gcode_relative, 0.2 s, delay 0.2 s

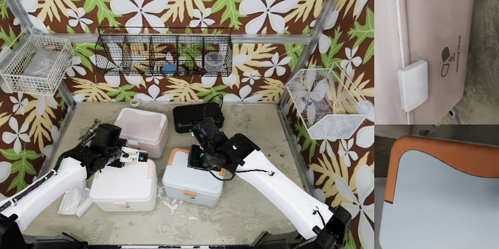R 253 -87 232, 37 32 -87, -1 -94 -35, 0. L 345 181 161, 63 -12 -77, -75 15 -64, 0. Camera -106 -59 876, 63 0 -78, 0 -100 0

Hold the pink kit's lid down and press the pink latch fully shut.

T2 G91 G1 X0.2 Y-0.4 Z0.1
